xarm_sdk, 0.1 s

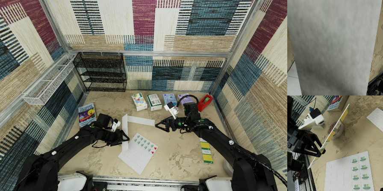R 284 -77 203, 15 91 -39, 64 -40 -66, 92. L 226 128 104, 12 -69 -72, 5 -72 70, 51. Camera -102 -1 834, 69 3 -72, 3 -100 -1
right.set_servo_cartesian([284.1, -76.8, 203.5, -120.9, -39.7, 11.2])
right.set_gripper_position(850)
left.set_servo_cartesian([225.6, 128.3, 103.9, 135.8, -3.1, 6.9])
left.set_gripper_position(470)

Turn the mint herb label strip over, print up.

right.set_servo_cartesian([276.3, -70.7, 192.1, -109.1, -34.6, 6.1])
left.set_servo_cartesian([230.0, 85.9, 130.5, 119.9, -10.5, 2.8])
left.set_gripper_position(408)
